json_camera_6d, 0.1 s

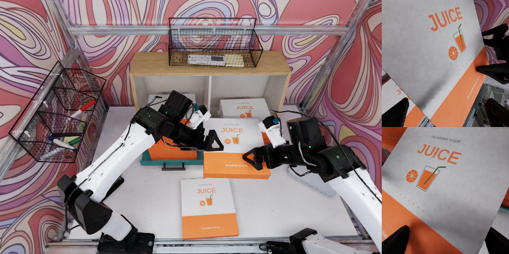R 219 88 690, -50 8 86, 84 -17 51, 92. L 60 66 680, 75 40 52, 60 -8 -80, 93. Camera 870, 0 -63 -78
{"right": {"position": [0.219, 0.088, 0.690], "rotation": [-0.186, -0.982, -0.016, 0.843, -0.168, 0.510], "gripper": 0.092}, "left": {"position": [0.060, 0.066, 0.680], "rotation": [0.276, -0.915, 0.296, 0.596, -0.078, -0.799], "gripper": 0.093}}

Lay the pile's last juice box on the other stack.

{"right": {"position": [0.208, 0.054, 0.681], "rotation": [-0.223, -0.968, -0.118, 0.730, -0.246, 0.638], "gripper": 0.092}, "left": {"position": [0.103, 0.022, 0.676], "rotation": [0.253, -0.957, 0.145, 0.478, -0.006, -0.879], "gripper": 0.092}}
